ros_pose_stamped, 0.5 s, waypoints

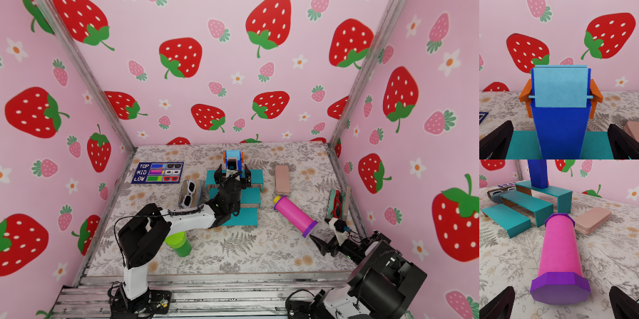R 265 -338 96, 68 68 -27, 71 -70 1, 96. L 453 13 222, 99 7 -8, 7 -100 -2, 96. Camera -77 -64 900, 64 6 -76, 7 -100 -2
right_pose: {position: {x: 0.2651, y: -0.3381, z: 0.0956}, orientation: {x: -0.735, y: -0.311, z: -0.558, w: 0.227}}
right_gripper: {position: 0.0955}
left_pose: {position: {x: 0.4526, y: 0.0131, z: 0.2216}, orientation: {x: -0.734, y: -0.021, z: -0.679, w: 0.030}}
left_gripper: {position: 0.0957}

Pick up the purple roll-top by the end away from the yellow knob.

right_pose: {position: {x: 0.2842, y: -0.3162, z: 0.0471}, orientation: {x: -0.738, y: -0.302, z: -0.557, w: 0.232}}
right_gripper: {position: 0.0962}
left_pose: {position: {x: 0.4527, y: 0.0130, z: 0.2212}, orientation: {x: -0.734, y: -0.020, z: -0.679, w: 0.031}}
left_gripper: {position: 0.0961}
